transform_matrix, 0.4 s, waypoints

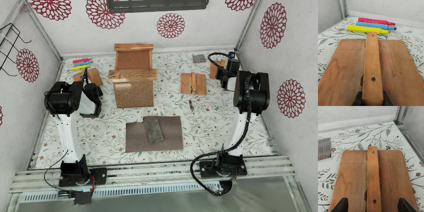R 522 -427 66, 83 -21 -51, -24 -97 0, 56. L 500 344 18, 88 37 -30, 39 -92 0, 19. Camera -186 -29 861, 53 -2 -85, -6 -100 -2
right matrix: 0.495 -0.244 0.834 0.522 -0.126 -0.970 -0.209 -0.427 0.860 -0.002 -0.511 0.066; gripper: 0.056
left matrix: 0.270 0.393 0.879 0.500 0.119 -0.919 0.375 0.344 0.955 0.003 -0.295 0.018; gripper: 0.019

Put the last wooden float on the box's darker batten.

left matrix: 0.266 0.415 0.870 0.498 0.124 -0.910 0.396 0.347 0.956 0.003 -0.294 0.018; gripper: 0.000
